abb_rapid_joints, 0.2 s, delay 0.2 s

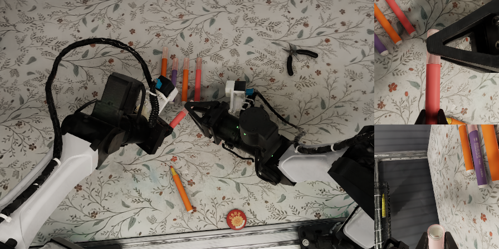R joints 42 105 32 58 -8 89, 316 18 108, 61 75 -26, -18 -18 -97, 14. L joints -29 85 54 -31 23 6, 270 79 115, 18 -56 -81, -69 -66 30, 14. Camera 50 46 849, 30 -2 -96, -9 -100 -1
T_ROB_R: MoveAbsJ [41.7,105.0,32.5,58.0,-8.1,88.5], vmax, fine, tool0;
T_ROB_R: g_MoveTo 13.6;
T_ROB_L: MoveAbsJ [-28.9,85.3,54.0,-30.8,23.4,6.1], vmax, fine, tool0;
T_ROB_L: g_MoveTo 13.7;

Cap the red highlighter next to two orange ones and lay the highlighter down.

T_ROB_R: MoveAbsJ [42.9,105.1,32.4,57.4,-7.5,88.1], vmax, fine, tool0;
T_ROB_R: g_MoveTo 36.3;
T_ROB_L: MoveAbsJ [-28.8,85.1,53.9,-29.7,23.4,5.6], vmax, fine, tool0;
T_ROB_L: g_MoveTo 0.0;
